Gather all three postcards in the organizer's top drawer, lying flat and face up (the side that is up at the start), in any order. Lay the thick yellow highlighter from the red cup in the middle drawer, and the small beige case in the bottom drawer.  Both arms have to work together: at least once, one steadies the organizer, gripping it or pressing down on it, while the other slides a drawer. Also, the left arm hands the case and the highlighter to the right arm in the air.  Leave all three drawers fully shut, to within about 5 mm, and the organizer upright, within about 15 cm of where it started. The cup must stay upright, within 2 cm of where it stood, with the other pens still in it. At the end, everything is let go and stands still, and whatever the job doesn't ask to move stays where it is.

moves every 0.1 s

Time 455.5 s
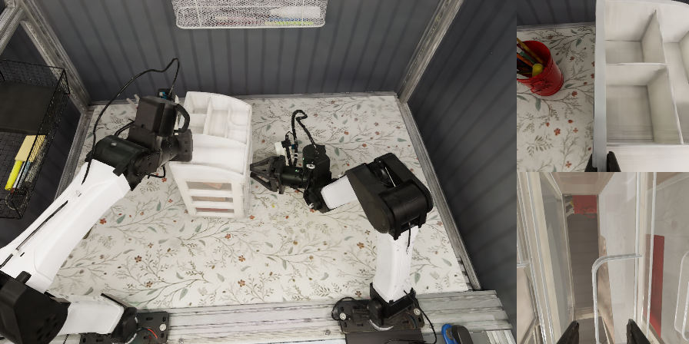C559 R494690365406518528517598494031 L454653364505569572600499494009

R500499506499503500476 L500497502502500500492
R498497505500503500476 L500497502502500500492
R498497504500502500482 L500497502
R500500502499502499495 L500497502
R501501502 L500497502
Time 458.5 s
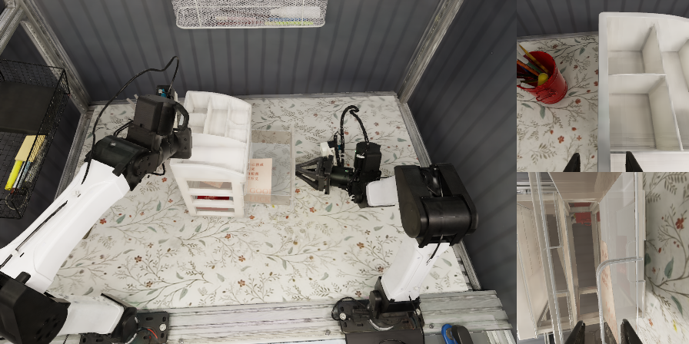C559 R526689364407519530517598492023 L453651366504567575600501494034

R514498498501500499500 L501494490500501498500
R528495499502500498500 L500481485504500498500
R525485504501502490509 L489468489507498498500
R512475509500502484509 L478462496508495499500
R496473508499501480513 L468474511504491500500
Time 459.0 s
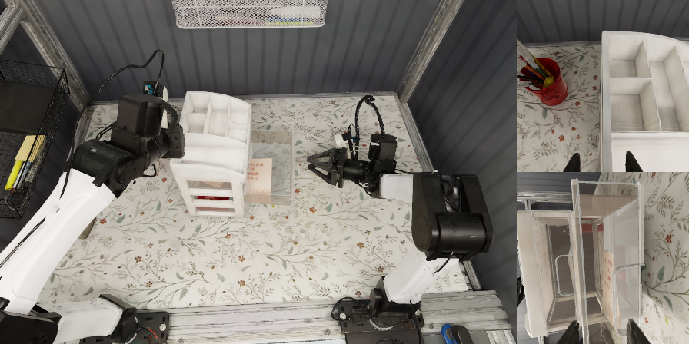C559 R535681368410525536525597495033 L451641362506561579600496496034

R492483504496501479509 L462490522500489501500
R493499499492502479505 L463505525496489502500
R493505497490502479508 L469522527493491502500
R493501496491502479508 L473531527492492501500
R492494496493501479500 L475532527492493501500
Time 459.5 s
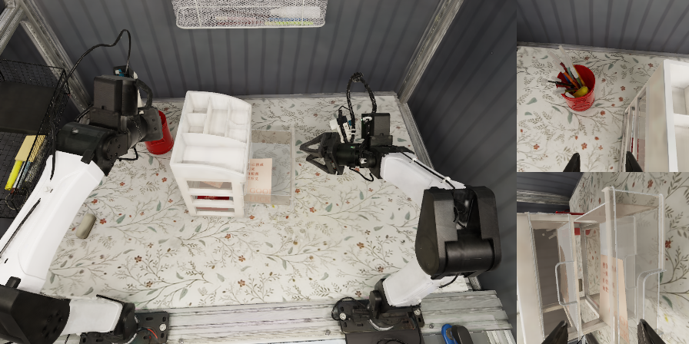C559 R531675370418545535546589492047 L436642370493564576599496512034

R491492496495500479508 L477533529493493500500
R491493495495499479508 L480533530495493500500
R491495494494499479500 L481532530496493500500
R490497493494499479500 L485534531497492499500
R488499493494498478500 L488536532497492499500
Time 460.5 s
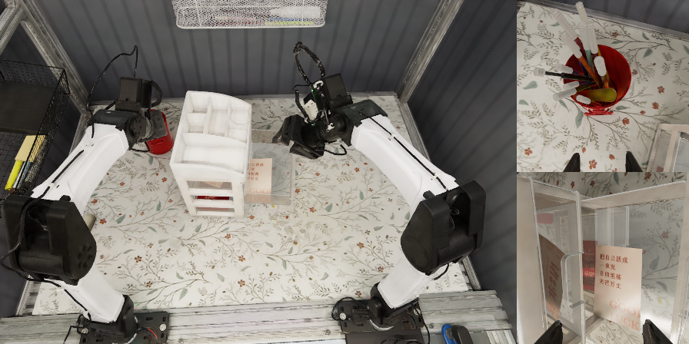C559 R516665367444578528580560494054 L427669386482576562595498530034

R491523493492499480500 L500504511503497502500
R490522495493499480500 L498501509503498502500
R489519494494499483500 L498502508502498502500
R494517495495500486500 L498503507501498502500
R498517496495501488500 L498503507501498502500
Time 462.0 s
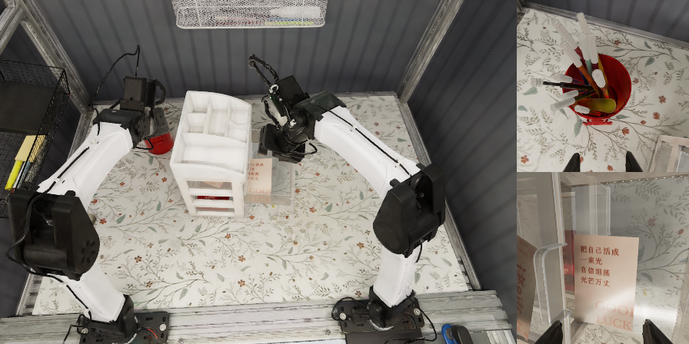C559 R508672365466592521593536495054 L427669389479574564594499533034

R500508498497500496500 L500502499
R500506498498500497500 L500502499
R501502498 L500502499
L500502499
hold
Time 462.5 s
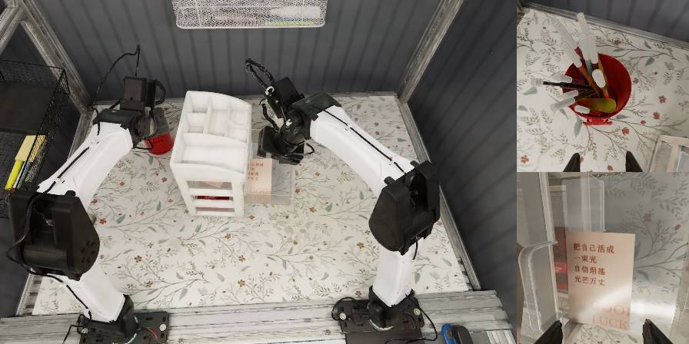C559 R508674364469593519594533494054 L427669389479574564594499533034

L500502499
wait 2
R499502502 L500504505497495499500
R499505503499500500500 L501506510494490497500
R499508506498499500500 L501507516491484496494
R499510507 L500505517490479495494
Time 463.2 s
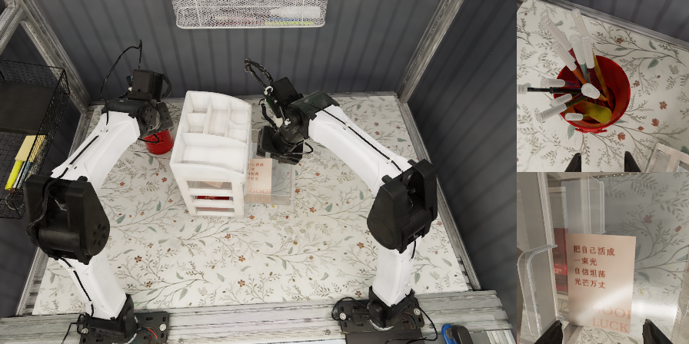C559 R508675365469593518594532494054 L428672395476578558591497541030

R501512508497499499500 L498506512489476494493
R502512508497499499500 L495510505488474494500
R501512509497498500500 L494515498487473495500
R502513508496498500500 L493518493486473495500
R503512506496498500500 L491519490488480497500
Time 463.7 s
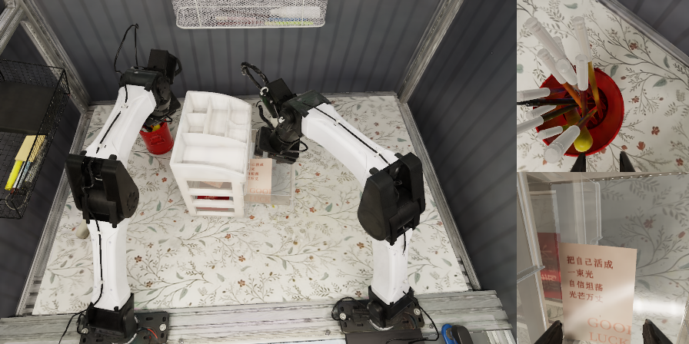C559 R507680368471595515595530493054 L429676404469585543575494566025

R503509505497497500500 L490518486490486499500
R503507503497497500500 L488515485492491501500
R502505502498498501500 L489507491496494502500
R502504502498498501500 L490507496497496502500
R502505501498498501500 L490508497497498502500
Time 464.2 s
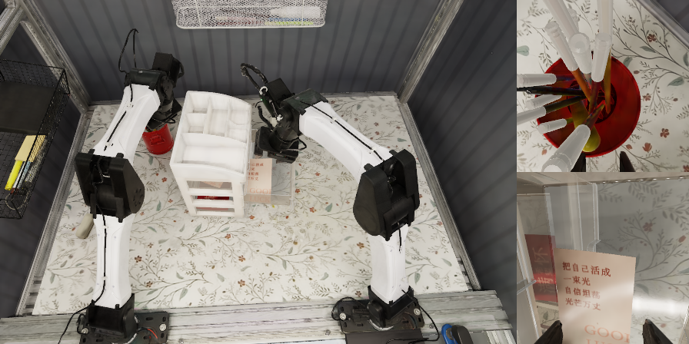C559 R507682369471595513595530493054 L428680402468588536569496572025

R502506502498498501500 L489511498497498502500
R502506502497498501500 L488511500497498502500
R503505502 L488510500498498502500
R502503502 L489508500498498502500
R503502500 L491504499
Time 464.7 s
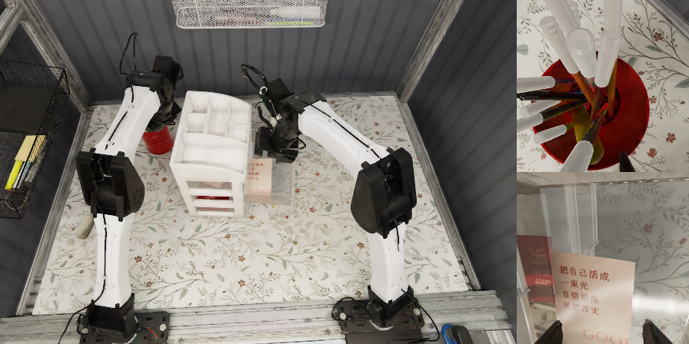C559 R507683370472595512595529493054 L427683402467588534569497572025

R502502500 L492502499
R502502499 L492502498
R503502500 L492502498
R502502500 L492501498
R502502499 L494500498
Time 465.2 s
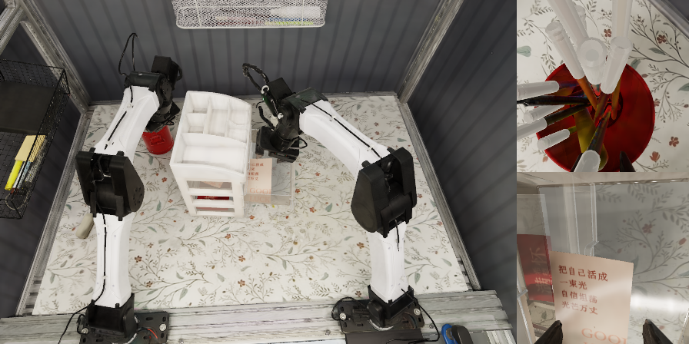C559 R508684370471595510595530494054 L426684402466588534568498573025

L497500498
L499501498
hold
hold
hold
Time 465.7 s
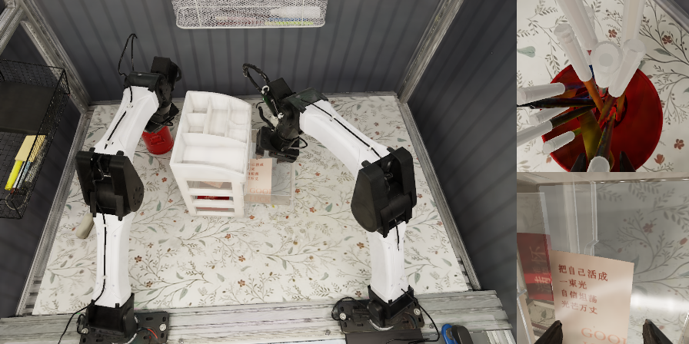C559 R508684370470595510595530494054 L425684402465588532568499574025

hold
hold
L501498501
L501498501
hold
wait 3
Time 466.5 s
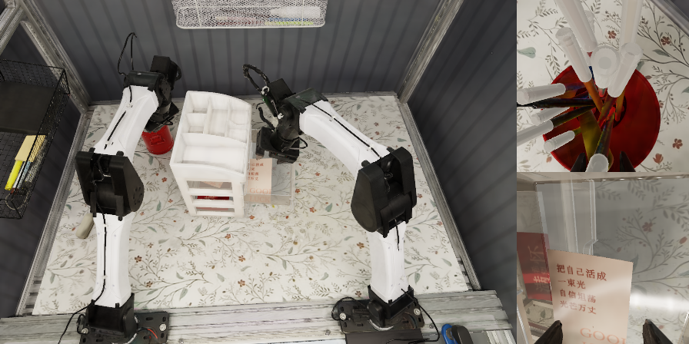C559 R508684369470595510595530494054 L425684402465588533568499574025

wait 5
R500510501499500501500 L500501500
R500522501498499502500
R498526502498499502500 L499502501
R496523505 L499503501
R492519507501499503500 L498504501
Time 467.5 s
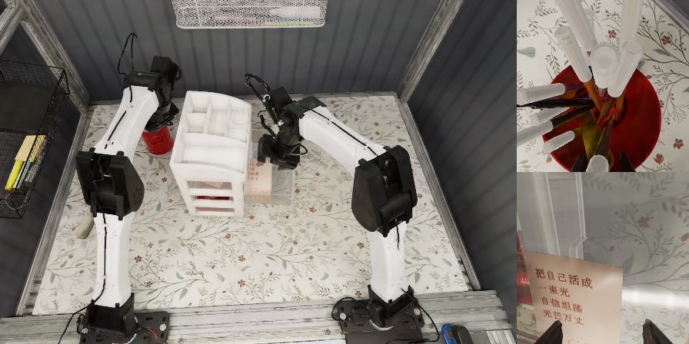C559 R509691368470595507595530493054 L425684402465588533568499574025

R492521507 L498505501
R491516506501499505500 L498506501
R489511505501499508500 L497507501
R489507504501499510500 L496506502
R490502504501499511500 L496505502
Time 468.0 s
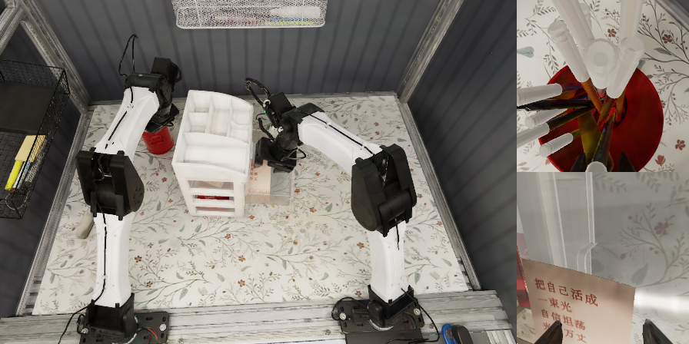C559 R506694369463593507593537494054 L425685402465588533568500573025

R490501504501500512500 L496505502
R489499504502500513500 L496506501
R490499504502500510500 L496506501
R491498504502500507500 L496505500
R491493504501500505500 L496504501
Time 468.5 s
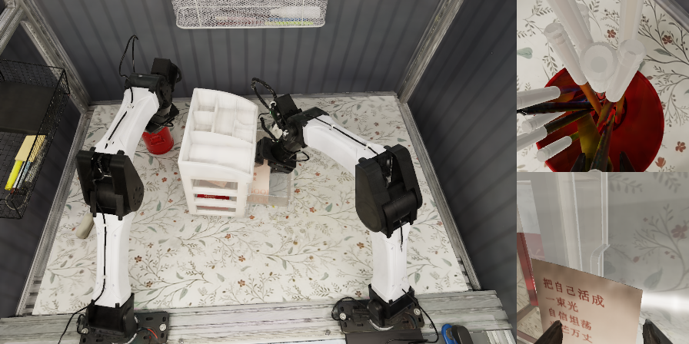C559 R504694369454589507588546494054 L425686403465588533568499573025

R492489503501500504500 L497504500
R493485503501500504496 L497503500
R493480503501500504500 L497502500
R494478503501500506491 L499501498
R494478502501500507493 L500500498
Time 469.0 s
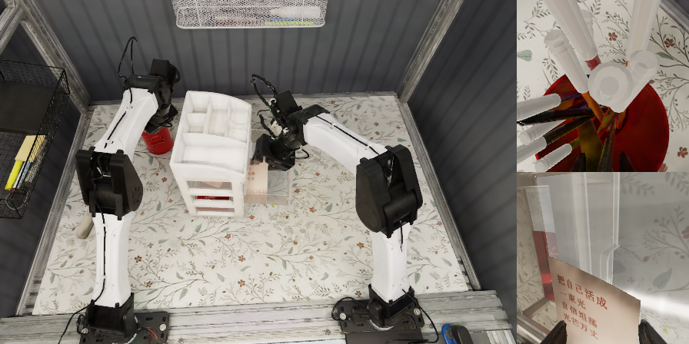C559 R502692370452587507587549494047 L423687403465588533568499574025

R494477502501500509487 L501500498
R493475502502500512490 L501499497
R493475502503500515486 L501499497
R493476502504500517490 L501499497
R492482503504499514489 L501498498
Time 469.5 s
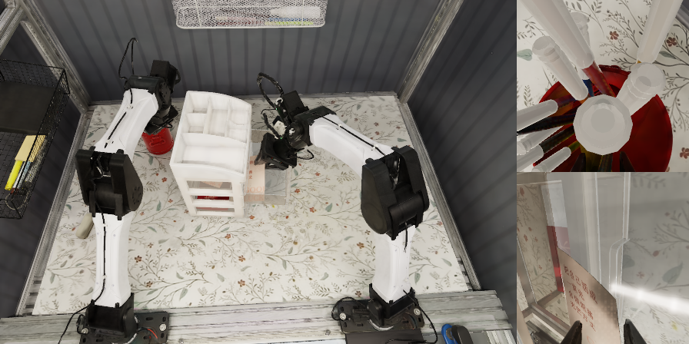C559 R502690369443582506582557492026 L423687403465588533568500574025

R490485505504499511493 L501497499
R489488506504498509492 L501497499
R489491505503498508495 L501497499
R493490504502498510490 L502497500
R496489503502499513492 L502497500
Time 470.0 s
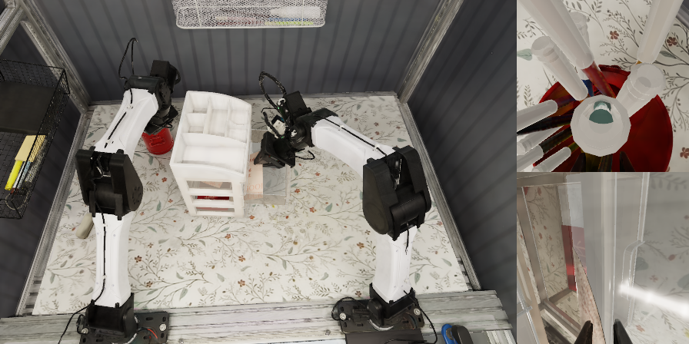C559 R500689369437578506578563494013 L423687403465588533568500574025

R498488503502499515488 L501497500
R499487503502499515492 L501496500
R500491502501500513500 L501497501
R501495502499501512500 L501496501
R508491501500501512500 L501496501
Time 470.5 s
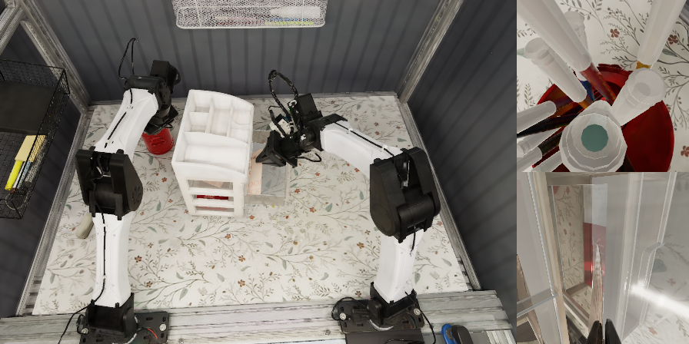C559 R500686370425565506565576497001 L424688403465588532568500574025

R513487501500500513500 L501496501
R524483500501501510500 L501496502
R532480499502502506500 L500496502
R537479497504502503500 L500497502
R538478494505500501500 L500498501
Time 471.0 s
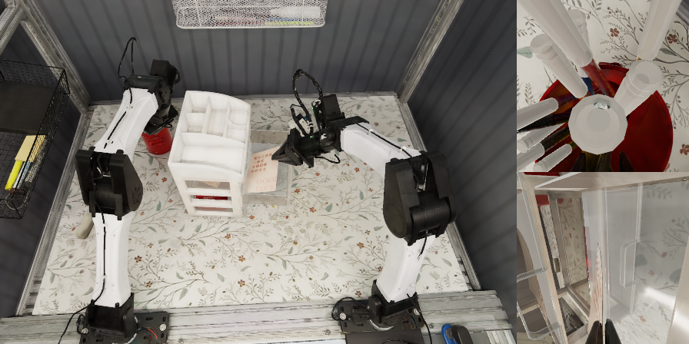C559 R513683371421561510560579491001 L424687402466588532568500573025

R532472492506500500500
R525470492506500499500
R518471491505500499500
R512478493505500499500
R509480495504500499500
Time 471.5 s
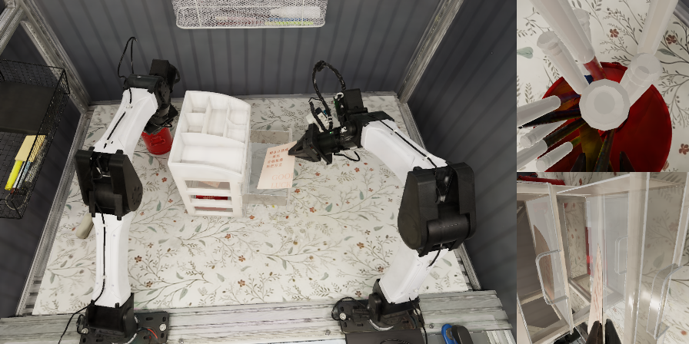C559 R522676369422561515561579493001 L424687402466588532568499573025

R508481498505501499500
R508480499505502498500
R507479500506502498500
R506479501505502498500
R506480502505502498500
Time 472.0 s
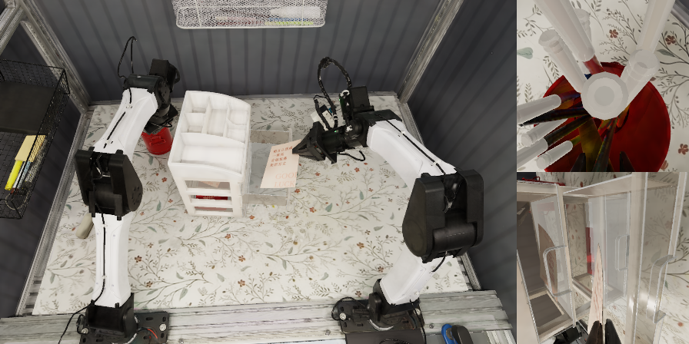C559 R524673368424563517562578493001 L424687402466588533568499573025

R506481503505502499500
R506479503506502499500
R504479504506502500500
R502481504506501500500
R501483504505501500500
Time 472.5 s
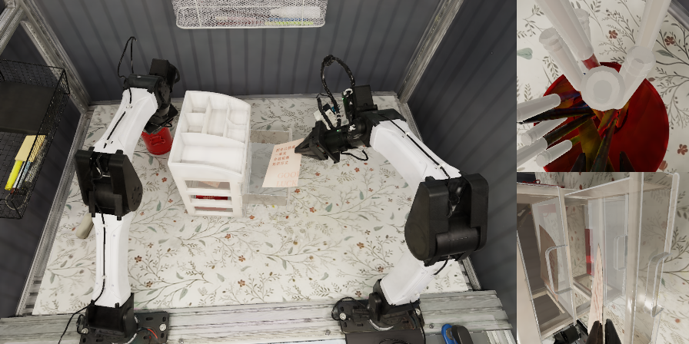C559 R525671368425564519563577493001 L424686403466588533568499573025

R501485504504501500500
R501484504504501500500
R501484504505500500500
R500486504504500501500
R500490502503500501500
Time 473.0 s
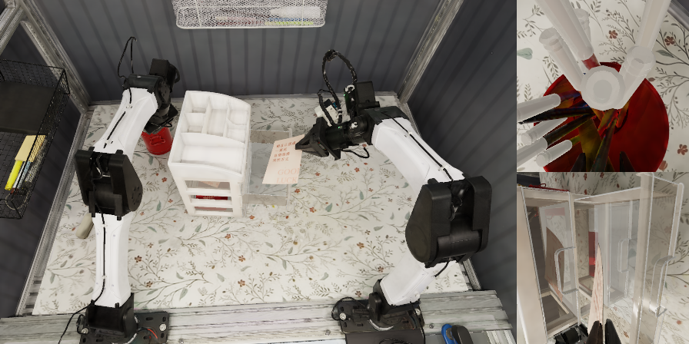C559 R526668369425563521563577495001 L424686403466588533568499573025

R500497501
hold
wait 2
L499501499499502501500
L498500499499503502500
L496500498498505503500
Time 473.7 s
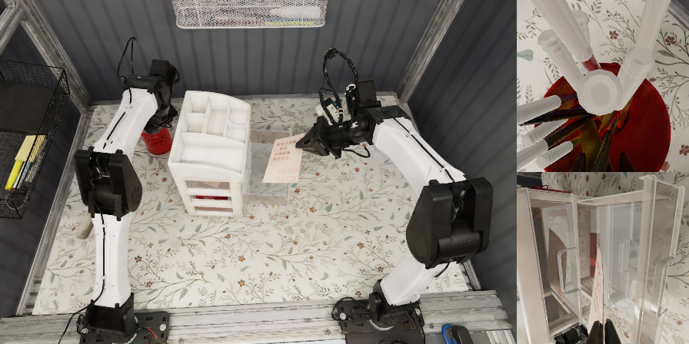C559 R526667369425563522563577495001 L423687402465588533569500573025

L496499498497506505500
L495499498497506505500
L494498498497506506500
L495498498497506506500
L495497498498506505500
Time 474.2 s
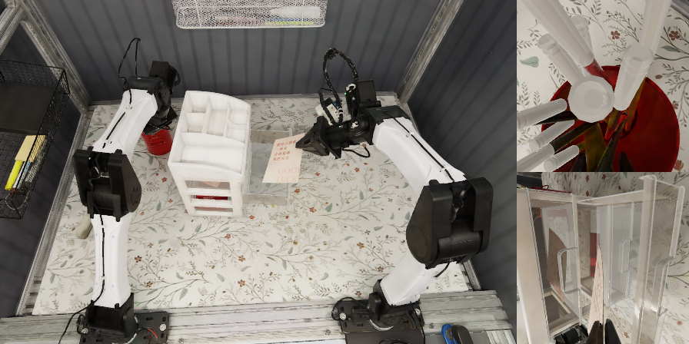C559 R526667369425563522563577495001 L422687402463587532574506567025

L496497499499504504500
L497497500500502502500
L498497502
L498498502
L498498502
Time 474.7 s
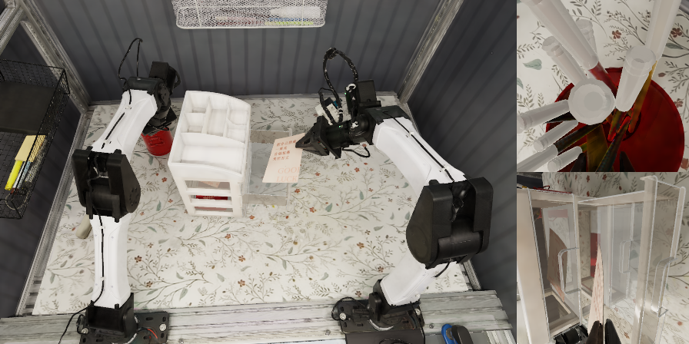C559 R526667369425562522563577496001 L422687401462587532575509565025

L498498502
L498498502
L499498502
L499498502
L499498502
L499498501
L499498501
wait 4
L501500499499501500500
L502502498
L502502498
L502502498
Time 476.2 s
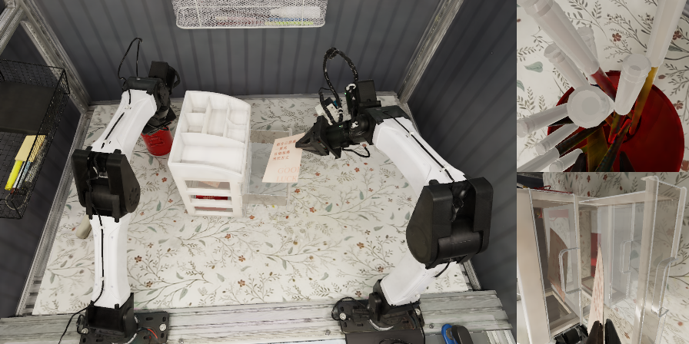C559 R526667369425562522563578496001 L421686401461586533575509565025

L502502498
L501503498
L502503498
L502503498
L502503498
L501503498
L502501499
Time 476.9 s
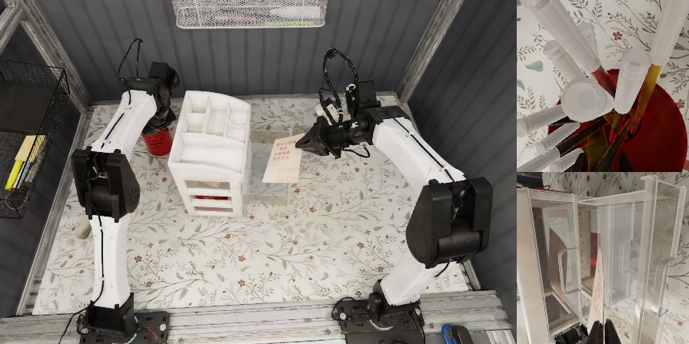C559 R526667369425562521563577495001 L421687401461586532575509565025

hold
hold
L501501499
L502502498
L502502498
L501502498
L500502499
L500502499
L500502499
L500502499
L500502499
hold
L500502499
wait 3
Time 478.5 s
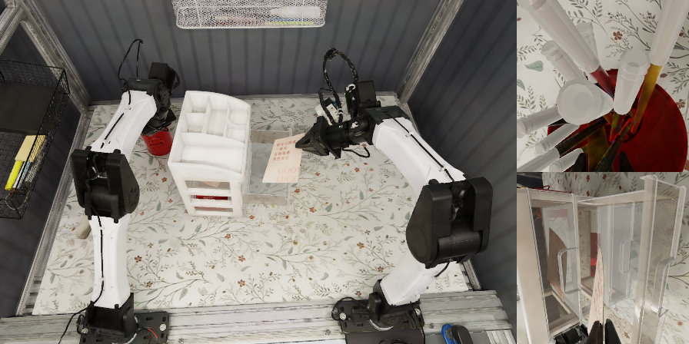C559 R526667369425562521563577495001 L421687401461586532575509565025

R499489501504498502500 L500501499499500500475
R498479501508496505500 L500501499499500500475
R497465502514493508500 L500501500499500500483
R495453503519491510500 L501501500499500500483
R493443503524489512500 L501501500499500500483
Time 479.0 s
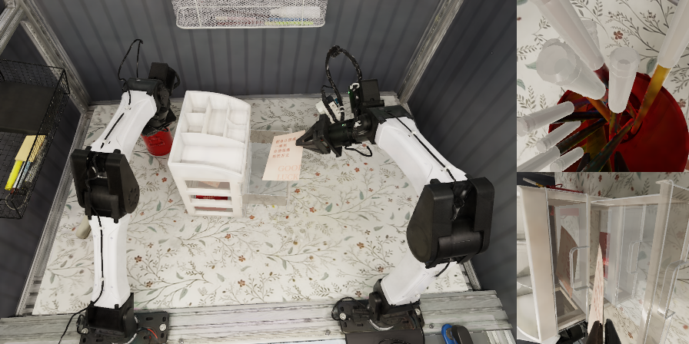C559 R525663369420556521558582501001 L421687400461586532575510565019

R492434503527488513500
R489429502529488514500 L500497501501500499490
R486427501529488515500 L500494501
R477432500526489515500 L501491499
R469437499523489514500 L502488497
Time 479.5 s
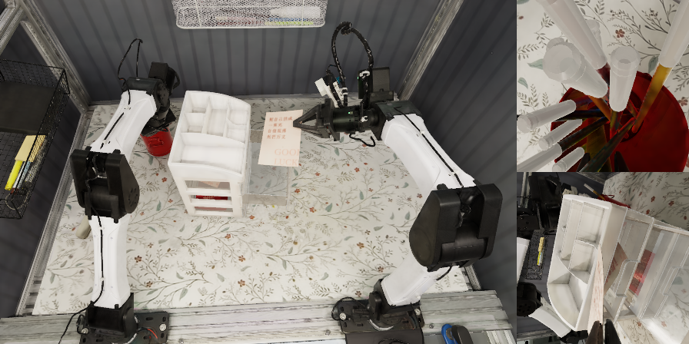C559 R522649372411538523543587524001 L421687400461587531575510565019

R470445498518491512500 L502487497
R463450496515492511500 L504481496502499498490
R461455498511494511500 L507475495503499497490
R456466499509496509500 L510470495504499496490
R453475500508498507500 L512469495504500496490
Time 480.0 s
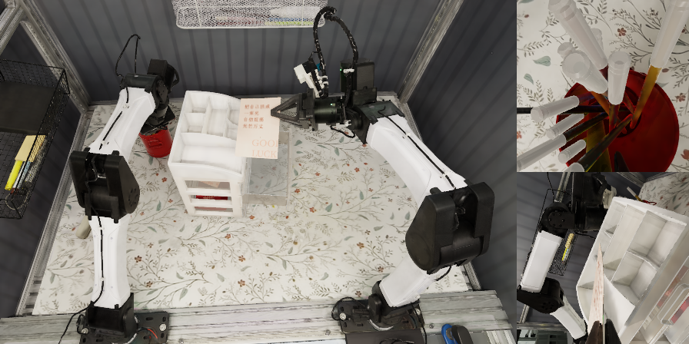C559 R506636370404523517528588538001 L422683398462587530575510565019

R464484503506500505500 L511473496504500496490
R465493507505502503500 L510473497505500496490
R464498510503504502500 L508473497506500496490
R457499509503504502500 L509471498507500495490
R454502507504503502500 L510465498509500494490
